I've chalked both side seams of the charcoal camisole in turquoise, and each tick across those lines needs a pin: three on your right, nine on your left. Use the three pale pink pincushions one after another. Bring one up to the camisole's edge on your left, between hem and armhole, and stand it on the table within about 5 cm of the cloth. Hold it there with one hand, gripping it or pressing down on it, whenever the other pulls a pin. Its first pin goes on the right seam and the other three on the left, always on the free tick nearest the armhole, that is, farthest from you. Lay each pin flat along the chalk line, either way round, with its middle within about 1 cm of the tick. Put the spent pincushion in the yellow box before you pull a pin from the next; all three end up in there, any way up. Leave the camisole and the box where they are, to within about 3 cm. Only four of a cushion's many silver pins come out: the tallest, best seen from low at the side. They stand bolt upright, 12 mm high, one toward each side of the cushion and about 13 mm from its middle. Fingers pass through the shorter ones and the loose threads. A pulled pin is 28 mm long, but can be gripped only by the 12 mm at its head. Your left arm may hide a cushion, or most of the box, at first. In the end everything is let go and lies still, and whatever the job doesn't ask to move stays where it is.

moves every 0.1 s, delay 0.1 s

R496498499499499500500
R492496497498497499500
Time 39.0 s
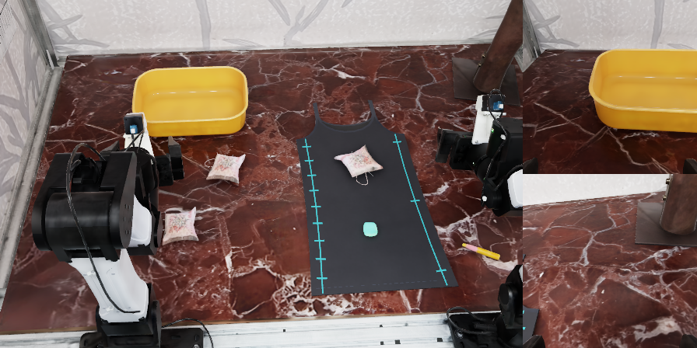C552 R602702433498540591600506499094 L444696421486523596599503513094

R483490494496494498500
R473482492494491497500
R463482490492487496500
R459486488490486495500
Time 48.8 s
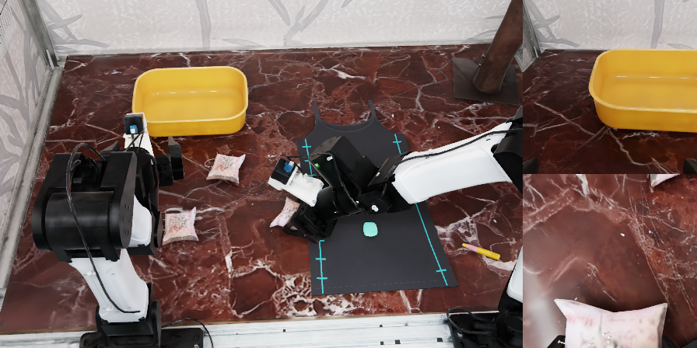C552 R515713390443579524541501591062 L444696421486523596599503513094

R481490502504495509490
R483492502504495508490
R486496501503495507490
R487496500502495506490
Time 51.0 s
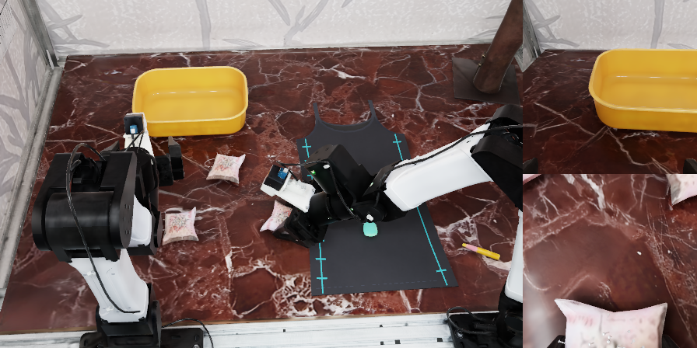C552 R510716390437574523535500594062 L444696421486523596599503513094

R499498501
hold
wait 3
R501504500 L502499499499499499500
R501507500 L504499498498499498500
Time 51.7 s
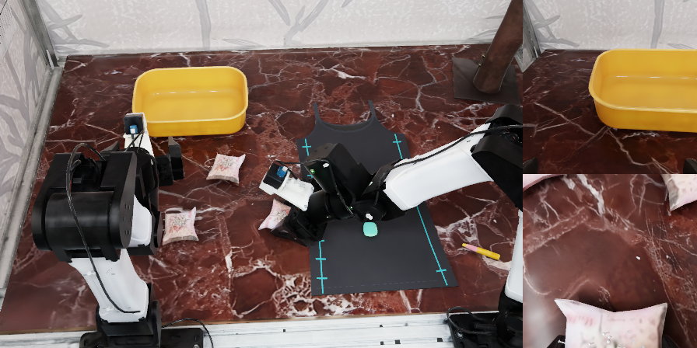C552 R509715390436573523535500594062 L444696421486523596599503513094

R501509500 L508497496495497496500
R501511500 L510495495493495493500
R502510500500500500525 L515494492488491490500
R502507500500500500525 L516496491483488487500
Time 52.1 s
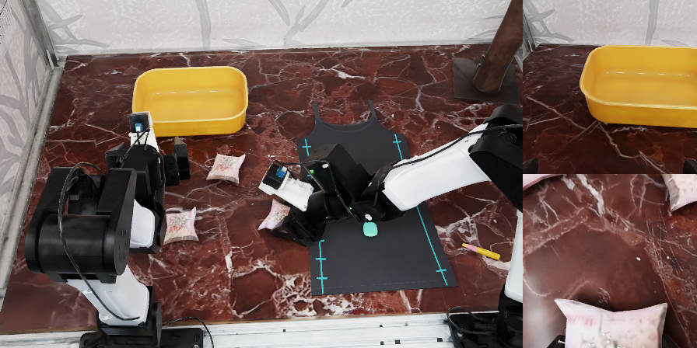C552 R509716390436573524535500594064 L448694420487527595599500513094

R503505499499501500518 L517502486479486485500
R504505499 L515511482475484485500
R504498499 L514519477472484485500
R504491498 L514519476472483486500
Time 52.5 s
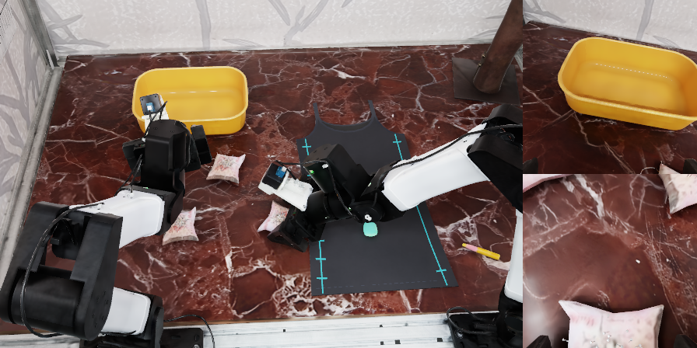C552 R509716390436573524535500594086 L458689419487542590597488520094

R505476498499500499507 L512516475474483487500
R504459499500501501507 L511513476477484488500
R502457500 L506514479480486491500
R513469493503503506494 L508515479480486490500
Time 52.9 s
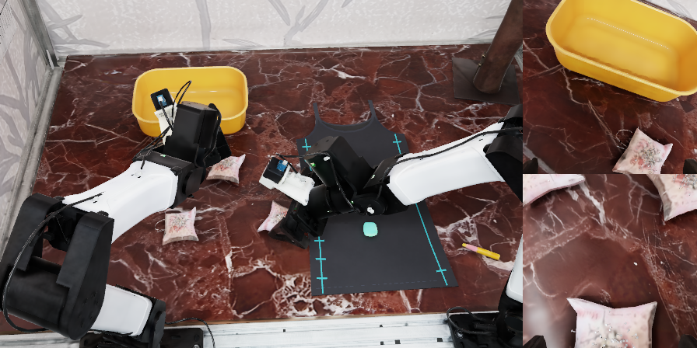C552 R509709390435572524535500594092 L466691414486562577592480533094

R525487486504506509493 L512512479479486489500
R536502479505509514487 L519509479479485487500
R536503480507511519490 L522509478478486486500
R528496487510512523487 L523512475477486485500
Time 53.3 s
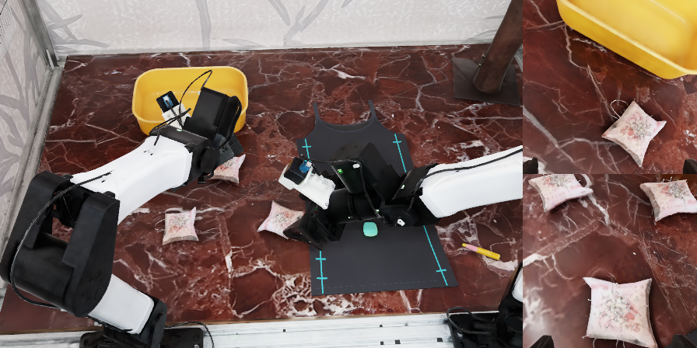C552 R517706384431566529538499593079 L472693410487576563585476547094

R522488492511513526492 L522513474476486485500
R513480498511511524493 L523513474476486485500
R509478502510510521500 L524512474476486485500
R503476506508508517500 L525512474476486485500
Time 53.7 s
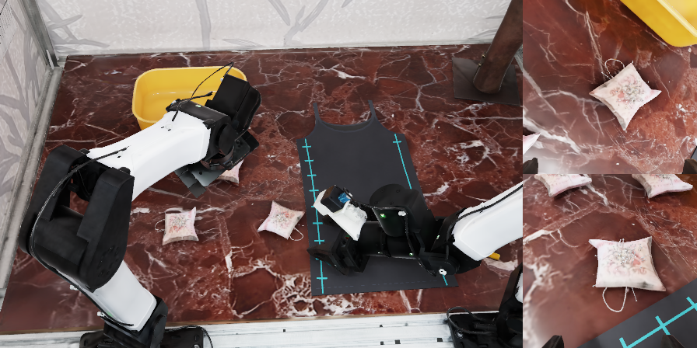C552 R526710378425555537544499590068 L479695406492588548576474559094

R501480507505506512500 L526512474476487485500
R502488505502504507500 L526513474476487484500
R503495503501503504500 L526513474476487484500
R504498502500503503500 L526513475476487484500
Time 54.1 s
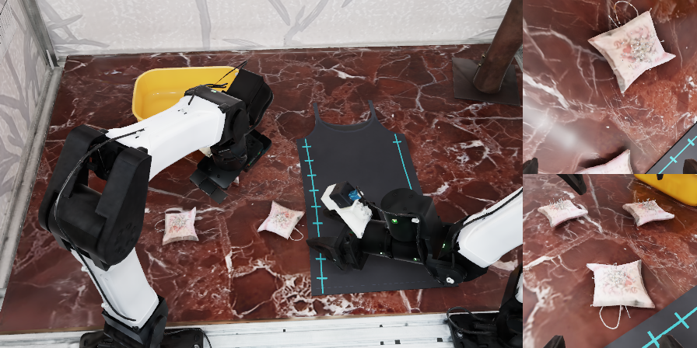C552 R525704379421543544548499588066 L489699401504596527563477574094

R505498502500503502500 L527512476476487484500
R505500501 L528512477476488484500
R503501501 L528512477476488484500
L528513478476488485500
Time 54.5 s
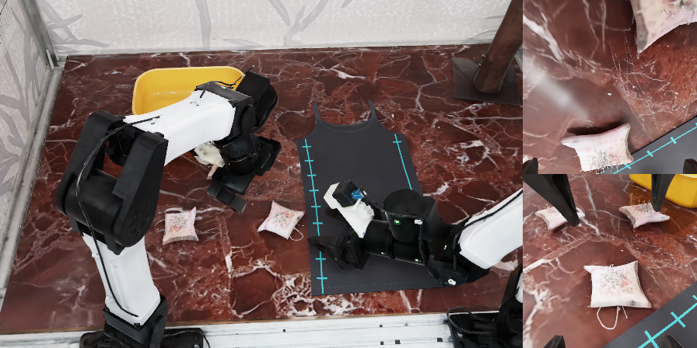C552 R526704379421542545550500587066 L498703396518598508551483584094

L527513478476488485500
L523516482480490487500
L519518486484491489500
L513518488487494492500
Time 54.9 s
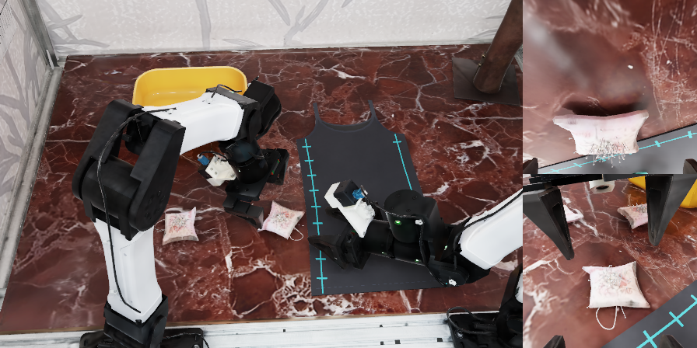C552 R526704379421541546551500586066 L505708392532595493542493591094

L507519488490496496494
L503518490492497498494
L500516491494498500500
L499515491494498500500
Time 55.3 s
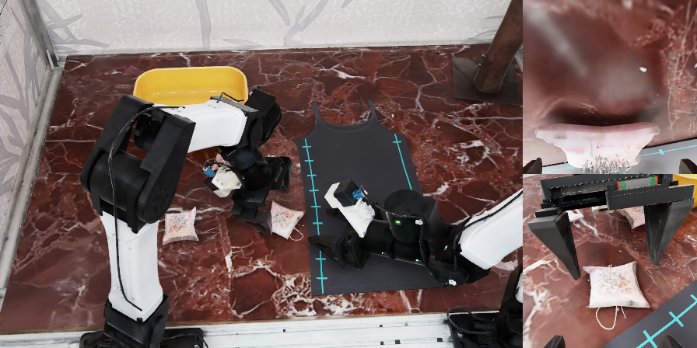C552 R526704379421541546551500586066 L508713392537592490538495592089

L498513491494498501500
L497513490494498501500
L497513490494499501500
L497514490494499501500
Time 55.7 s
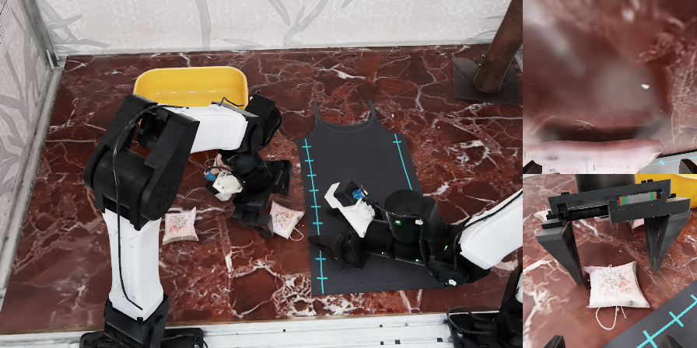C552 R526704379421541546551500586066 L509715392538592490538494592089

L497512490494499501500
L497509490494499502500
L497506489494499502500
L496505489494499502500
